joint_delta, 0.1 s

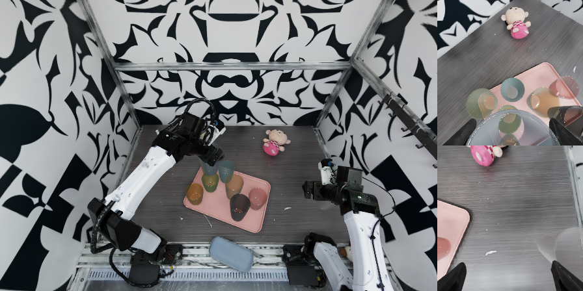R joints -13 43 48 -59 -9 -11, 211 -331 198, 61 0 -80, 0 -100 0, 89. L joints -32 83 91 -56 12 13, 313 77 304, 45 -51 -73, -75 -67 0, 81. Camera -146 61 896, 63 0 -78, 0 -100 0

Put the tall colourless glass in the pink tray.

R362501519457431408501 L447426432517493489493
